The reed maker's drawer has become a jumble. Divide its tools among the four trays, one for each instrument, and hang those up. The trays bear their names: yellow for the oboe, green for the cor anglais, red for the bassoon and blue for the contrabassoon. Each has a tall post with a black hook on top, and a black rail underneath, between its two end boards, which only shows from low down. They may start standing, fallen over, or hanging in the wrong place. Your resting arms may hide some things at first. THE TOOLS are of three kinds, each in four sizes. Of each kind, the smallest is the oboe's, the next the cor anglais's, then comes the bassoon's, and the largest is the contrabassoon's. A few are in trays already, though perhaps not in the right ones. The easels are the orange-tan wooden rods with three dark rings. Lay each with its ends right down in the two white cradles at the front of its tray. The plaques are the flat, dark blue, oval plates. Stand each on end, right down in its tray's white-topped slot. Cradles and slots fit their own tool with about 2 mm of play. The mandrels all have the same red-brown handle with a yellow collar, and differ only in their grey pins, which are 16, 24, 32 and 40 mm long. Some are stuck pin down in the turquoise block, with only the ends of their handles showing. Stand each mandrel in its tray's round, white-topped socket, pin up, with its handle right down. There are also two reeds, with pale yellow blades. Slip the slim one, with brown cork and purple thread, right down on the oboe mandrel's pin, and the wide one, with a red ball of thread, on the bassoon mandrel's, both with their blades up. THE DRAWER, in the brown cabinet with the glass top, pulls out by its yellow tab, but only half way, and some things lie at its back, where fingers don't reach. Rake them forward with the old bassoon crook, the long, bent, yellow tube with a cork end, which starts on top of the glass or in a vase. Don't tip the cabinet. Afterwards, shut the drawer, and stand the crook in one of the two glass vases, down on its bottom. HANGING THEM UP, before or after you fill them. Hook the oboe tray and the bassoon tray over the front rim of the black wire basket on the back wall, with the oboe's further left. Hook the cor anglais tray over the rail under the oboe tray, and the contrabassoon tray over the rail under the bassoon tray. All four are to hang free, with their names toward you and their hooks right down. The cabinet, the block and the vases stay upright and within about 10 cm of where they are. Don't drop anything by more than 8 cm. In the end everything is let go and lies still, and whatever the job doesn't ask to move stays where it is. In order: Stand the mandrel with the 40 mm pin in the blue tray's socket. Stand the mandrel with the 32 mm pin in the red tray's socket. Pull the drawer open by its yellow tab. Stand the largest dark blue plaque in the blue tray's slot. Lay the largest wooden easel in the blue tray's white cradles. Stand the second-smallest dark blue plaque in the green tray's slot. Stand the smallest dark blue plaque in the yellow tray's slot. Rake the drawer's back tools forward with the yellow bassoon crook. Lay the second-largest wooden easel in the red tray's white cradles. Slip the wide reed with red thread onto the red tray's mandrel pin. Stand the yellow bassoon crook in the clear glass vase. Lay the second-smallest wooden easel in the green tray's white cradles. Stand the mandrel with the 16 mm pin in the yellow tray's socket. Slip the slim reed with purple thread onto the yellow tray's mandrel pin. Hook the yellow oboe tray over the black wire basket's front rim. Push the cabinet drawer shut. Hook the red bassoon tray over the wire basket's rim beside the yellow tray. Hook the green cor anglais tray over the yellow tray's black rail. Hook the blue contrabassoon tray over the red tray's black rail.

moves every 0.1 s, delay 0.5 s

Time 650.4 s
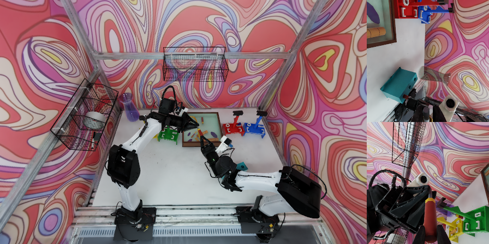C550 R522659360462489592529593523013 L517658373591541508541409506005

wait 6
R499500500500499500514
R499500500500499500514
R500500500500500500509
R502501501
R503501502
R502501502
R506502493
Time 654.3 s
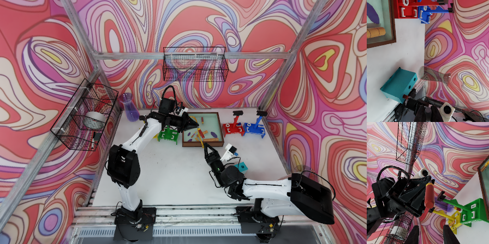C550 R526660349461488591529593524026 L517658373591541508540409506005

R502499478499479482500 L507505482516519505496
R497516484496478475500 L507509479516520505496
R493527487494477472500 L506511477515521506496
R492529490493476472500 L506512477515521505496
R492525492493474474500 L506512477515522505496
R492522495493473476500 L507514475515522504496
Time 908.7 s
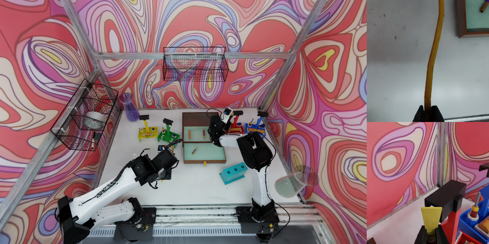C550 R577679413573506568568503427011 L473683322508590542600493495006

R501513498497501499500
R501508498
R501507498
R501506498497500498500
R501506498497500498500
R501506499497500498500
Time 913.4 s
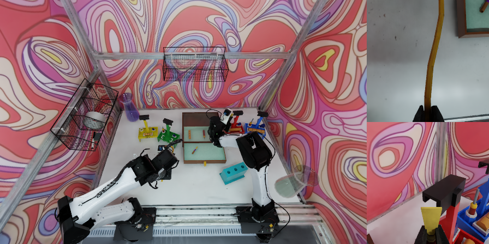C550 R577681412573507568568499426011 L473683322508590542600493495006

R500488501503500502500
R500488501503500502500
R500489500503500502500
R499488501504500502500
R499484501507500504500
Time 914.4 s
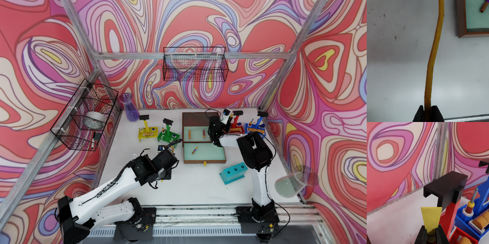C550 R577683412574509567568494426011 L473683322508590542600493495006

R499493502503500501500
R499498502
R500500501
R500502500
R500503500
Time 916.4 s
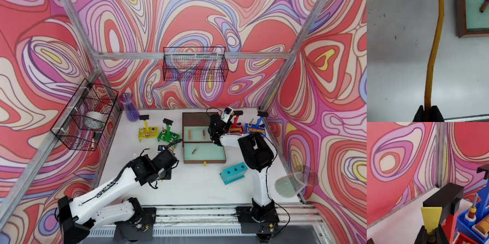C550 R577677412574507567568502426011 L473683322508590542600493495006

R499511501
R499509501
R499505500
R499502500
hold
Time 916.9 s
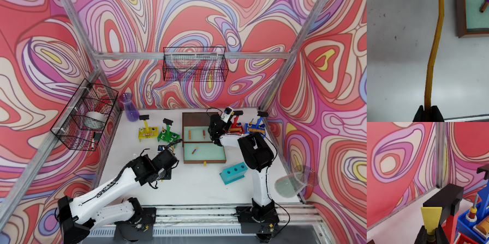C550 R577678412573507567567503426011 L473683322508590542600493495006

hold
R499502500
R498502501
R498502501
R498502501
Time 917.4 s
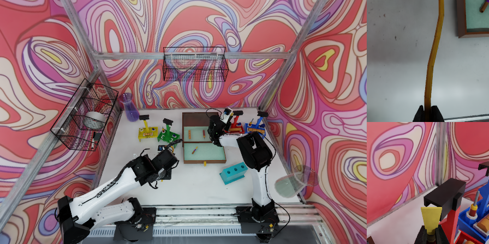C550 R577680412573507568568501426011 L473683322508590542600493495006

R498503501
R498503501
R498503501
R498504500
R498504500
R498505500
R499504500
R499503500
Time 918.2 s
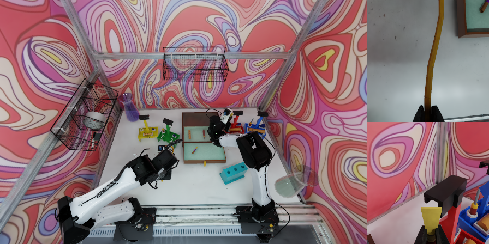C550 R577681413573507568568500426011 L473683322508590542600493495006

hold
hold
hold
hold
hold
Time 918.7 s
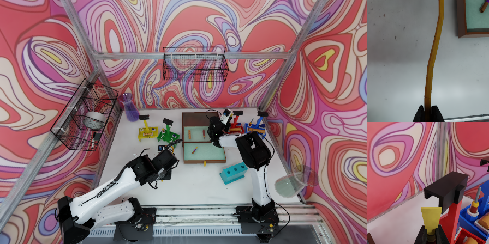C550 R577682413573507568568500426011 L473683322508590542600493495006

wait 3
R499503500
R499507500
R499510500
R500511500
R500507499
R500503500
R500499500501500500509
R500500500500500500509
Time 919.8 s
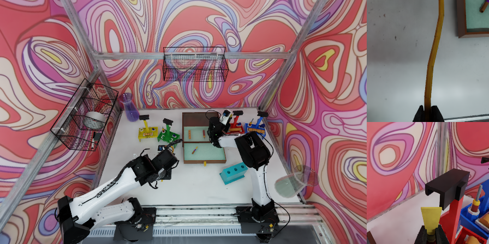C550 R577684413573507568568500427011 L473683322508590542600493495006

R500500500500500500506
hold
hold
hold
R496495495
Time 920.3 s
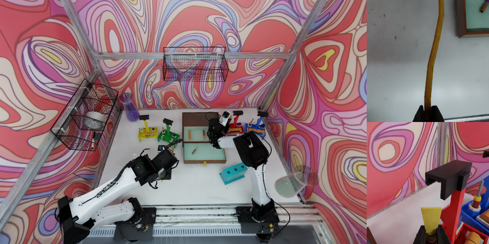C550 R577686413573507568568501427018 L473683322508590542600493495006

R492490491
R489489488
R490487486
R494484486501503501500
R498482487502504502500
R499481488503504502500
R500482488503504502500
R499483488503504501500
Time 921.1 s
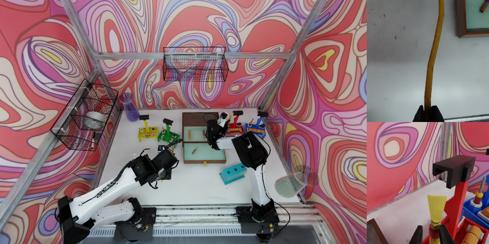C550 R571688411571508570570497429018 L473683322508590542600493495006

R499483489503504501500
R502482491503504501500
R504482493503503501500
R506483494503503502500
R506483494503503502500
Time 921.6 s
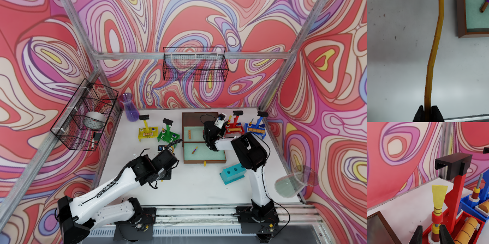C550 R569687408571508570570497429018 L473683322508590542600493495006

R505482495503503502500
R505482495503503501500
R505485496503503501500
R503492497
R502498499
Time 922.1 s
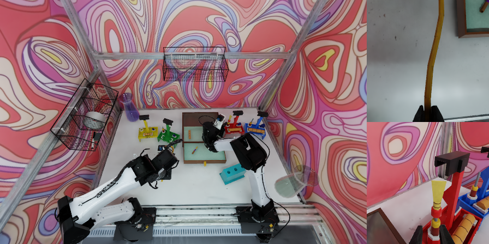C550 R568687407571508570570497429018 L473683322508590542600493495006

hold
hold
hold
R500492490497494501500 L513493501
R500483479493489502500 L526485502
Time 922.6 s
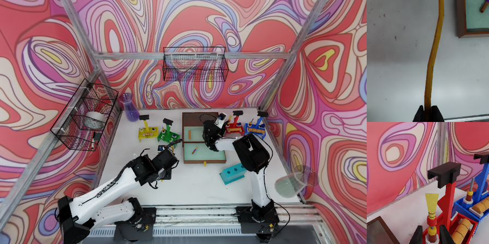C550 R569683406573507568568500427018 L473683322508590542600493495006

R499478476493487502500 L531482503
R496476477493483504500 L533482504501497499494
R495487478490481504500 L531484503501495500494
R496499481487482502500 L528486503500495500494
R497500482487481502500 L531490504500495501494
R499501482486480502500 L532492503500495501494
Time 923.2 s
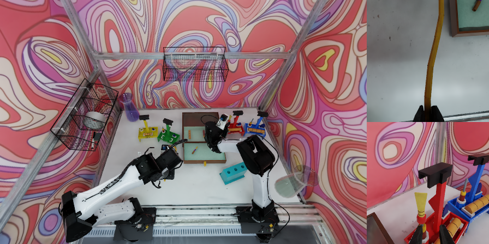C550 R571678400570510571571498430018 L480680323510591541599493492006

R500504483487481501500 L530494502501495501494
R501503484487481502500 L532498503501495501494
R503504485486480502500 L532501504501495501494
R504507486486481501500 L531502504501496501494
R504507484486480501500 L532507504501496501494
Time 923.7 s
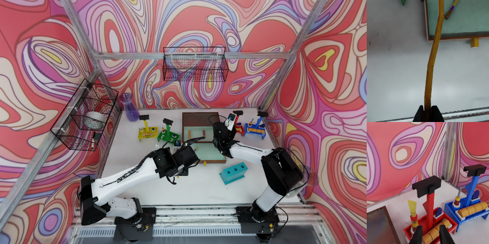C550 R572670390554519582584496445018 L495675324510591541599492493006

R503509484485479500500 L534509504501496501494
R502511485485480500500 L532509505501496501494
R502510484485479500500 L533513505501497501494
R501511482484478501500 L533516505502497500494
R500512483485479501500 L531515505502497500494
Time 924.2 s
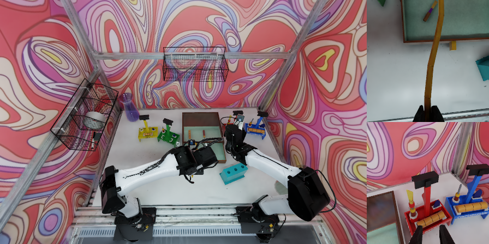C550 R576665383537530588593497462018 L510676324509591541600492496006

R499511481485478501500 L533518505502497499494
R498510482485477501500 L532519505502497499494
R498507482487478501500 L530519505502497499494
R493503488490482502500 L521513504502497500494
R491497487492482503500 L511511504
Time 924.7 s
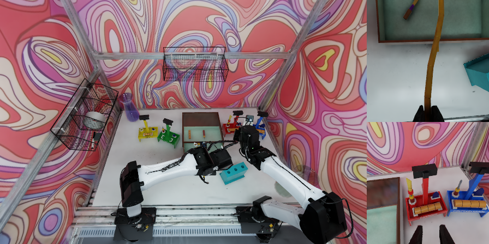C550 R582664375518542589598495483018 L525682325507591540600493497006

R492494487492482503500 L504509503
R496492485492483503500 L501510503
R495491486493484503500 L499513502
R491495489495486503500 L498512501
R490498493496489502500 L498512502
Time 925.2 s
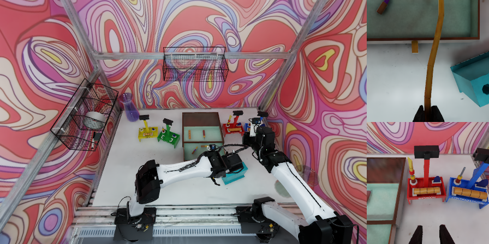C550 R584666370503553585600495499018 L534689325507591541600493499006

R490498497498492502500 L498512502
R492496499499494502500 L497515501
R494494501500496502500 L497516501
R495493502500497502500 L498515501
R496494502 L499511501
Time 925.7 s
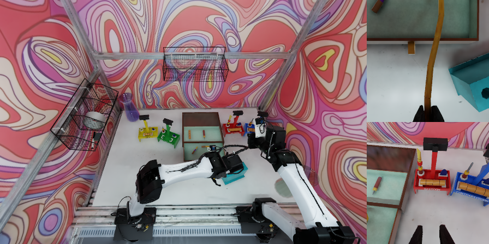C550 R586665365492559580599497511018 L535690326508591541600491499006

R498498502 L498509501
R499502501 L498507501
R500503500 L497507501
L497507501
L496507501
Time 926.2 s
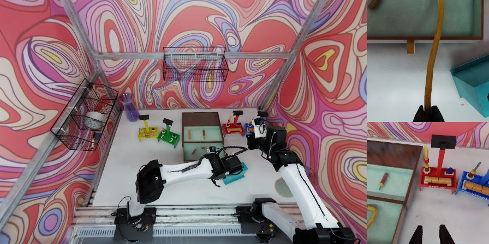C550 R584663365488559580599498515018 L535694326508591541600491500006

L497507501
L497506500
L499503500
hold
hold
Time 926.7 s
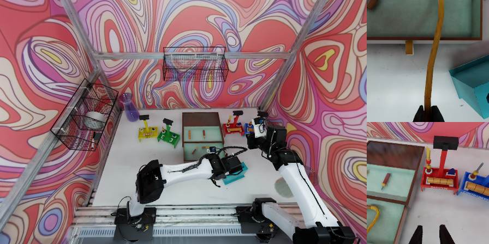C550 R584664365487560579599499516018 L535694326508590542600491500006

hold
L505499505502502499494
L511498511504504499494
L507502519506504499494
L501505525508503500494
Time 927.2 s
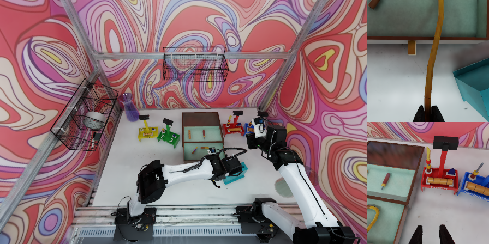C550 R584664365487560579599499516018 L534696326506590543600493500006

L491505529508502500494
L482505532508501500494
L478502533507501500494
L477497532506502499494
L482495534506502497494
L487495536507502497494
L493498536508502498494
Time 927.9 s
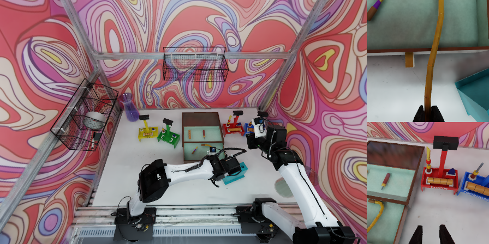C550 R584664365487560579599499516018 L533701333505587550600496497006

L496500536508502499494
L498500537507502499494
L499502539507502500494
L497504539505501501494
L497502538505500500494
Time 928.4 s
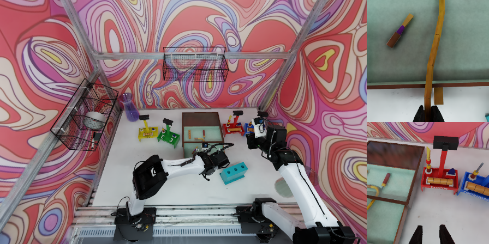C550 R584664365487560579599499516018 L524705345502584555600499498006

L500498528504501499494
L503495518503501498494
L508491512503502497495
L510488511503503495494
L502488510503503495494
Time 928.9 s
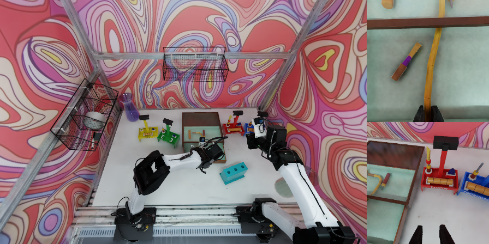C550 R584664365487560579599499516018 L522708357500580559600501499006

L494489509503502496495
L484491508502502497494
L480487507502501496495
L476490505500501497494
L476493503500501498494
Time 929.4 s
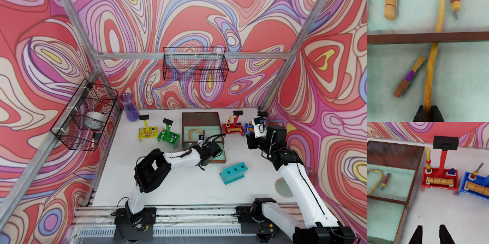C550 R584664365487560579599499516018 L522708360501579561600501498006

L484493500499501498494
L490494497498500498494
L495494488497501498494
L495493479496501498494
L495492470494501499494
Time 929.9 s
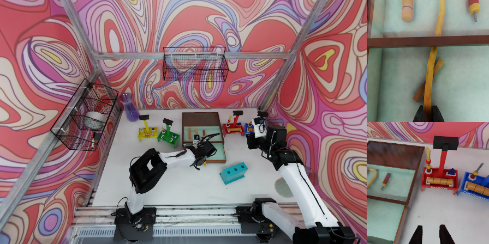C550 R584664365487560579599499516018 L512710361499579562600502500006

L497492465493501499494
L498491463492501498494
L495491463490501498494
L496487466490500497494
L498485468490500496494
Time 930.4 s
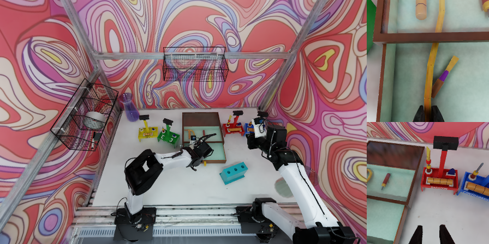C550 R584664365487560579599499516018 L509709358498579561600503500006

L499486467491500496494
L500487466491500496494
L500487465491500496494
L499488465491500496494
L499490474492500496494
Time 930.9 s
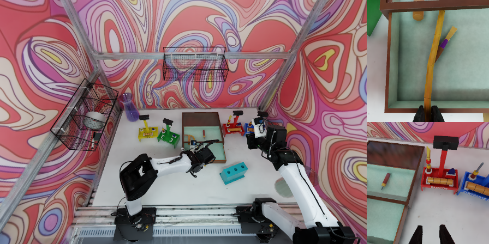C550 R584664365487560579599499516018 L509706347497583556600503499006

L498490476492500497494
L498490478492500497494
L498490476491500497494
L499490478491500497494
L504486479492501495494
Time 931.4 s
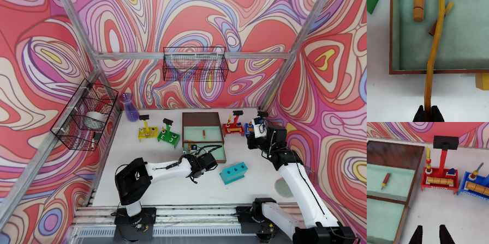C550 R584664365487560579599499516018 L509703336499586551600502499006

L509483479492502493494
L508484482493502493494
L507486486494501494494
L505488491495501495494
L504489492496501495494
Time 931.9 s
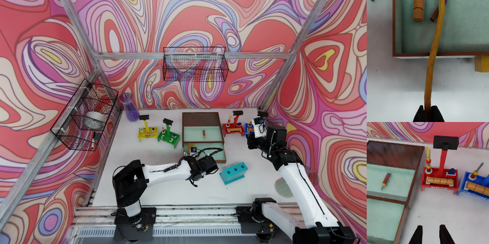C550 R584664365487560579599499516018 L509702331499588548600502499006

L504490493497501495494
L504490493497501495494
L504491494497501496494
L503494497498501497494
L502496500
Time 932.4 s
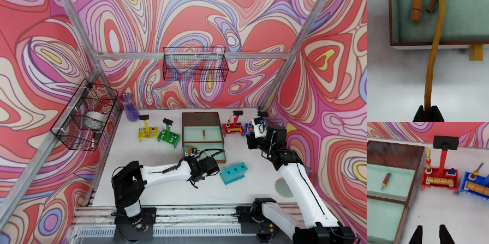C550 R584664365487560579599499516018 L510700329500589545600500499006

L501498501
hold
L500499502
L500499502
hold
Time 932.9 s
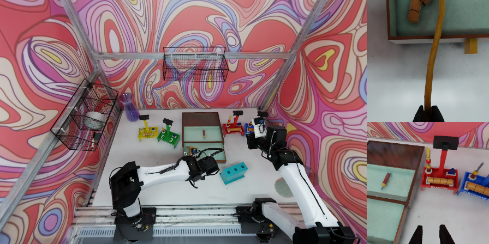C550 R584664365487560579599499516018 L510698326503591542600497498006

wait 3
R500499500 L500496504502500500494
R500499500 L500494507
L500479506
R500500500 L499466505
L496470503
L504475499
L512483494499500505494
L514490495499500505494
L521498493499500506494
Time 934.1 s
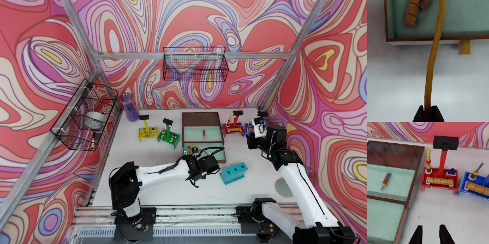C550 R584664365487560579599499516018 L513693327506590542600494497006

L523503492498500507494
L520504495499499507494
L524506496500499506494
L526509496499499506494
L522510498500499506494
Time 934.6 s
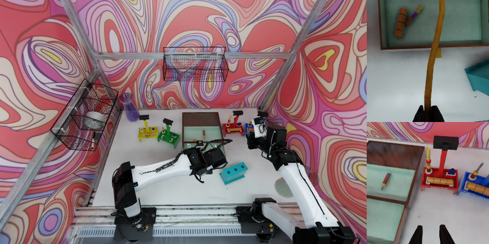C550 R584664365487560579599499516018 L521680326510590543599491496006

L526517500500500506494
L527522501500500507494
L523521502500499506494
L523527504500500506494
L517529504499500507494
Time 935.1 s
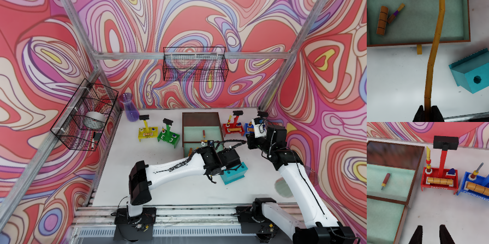C550 R584664365487560579599499516018 L534678325511590542599490494006

L519528506500500506494
L513526504500500506494
L505528502499500506494
L500528500500500505494
L499529500500500505494
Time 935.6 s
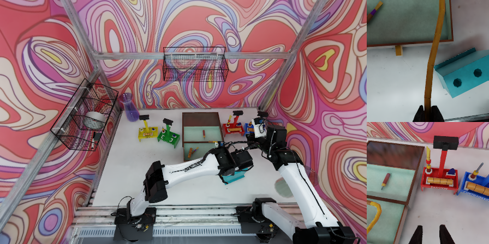C550 R584664365487560579599499516018 L543681326511590541599492493006

L499527500500500505494
L501520501
L502520501
L501523500
L500524500500500503494
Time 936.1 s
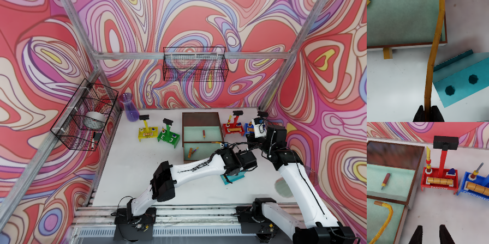C550 R584664365487560579599499516018 L546688327508591541600494493006

L500523500
L500519500
L500514500
L500511500
L500511500
